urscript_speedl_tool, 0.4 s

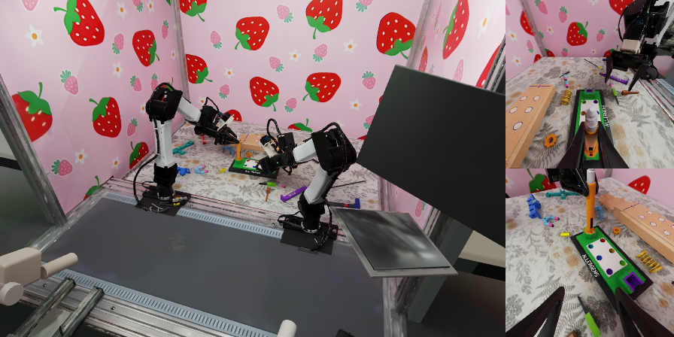R 51 774 1132, -55 57 61, 74 0 68, 71. L -72 729 1259, 93 25 -28, -29 -1 -96, 17. Camera 872, 0 58 82, 100 0 0

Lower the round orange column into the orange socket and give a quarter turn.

speedl(in_tool([0.000, 0.000, 0.000, 0.00, 0.00, 0.00]), a=5) # right
rq_move(67) # right
speedl(in_tool([0.013, -0.002, -0.003, 0.02, 0.01, 0.01]), a=5) # left
rq_move(179) # left
